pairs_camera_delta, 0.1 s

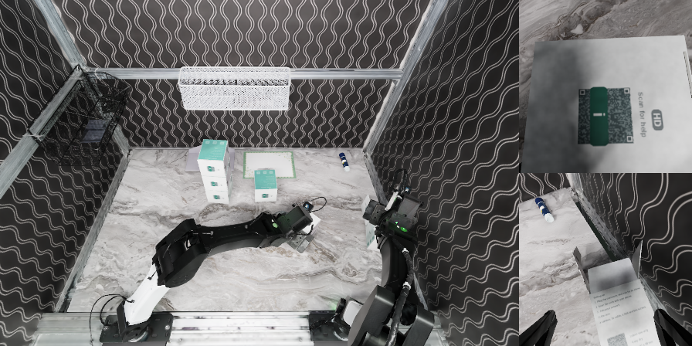R 420 134 842, 36 -9 93, 87 38 -30, 92. L 129 206 907, 39 16 91, 73 54 -41, 92. Camera 895, 1 -63 -78

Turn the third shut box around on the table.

R: position x=+0 y=+0 z=+0 | L: position x=+4 y=-17 z=-20 rotation rx=+1.0 ry=+1.9 rz=-0.9 grip=+1
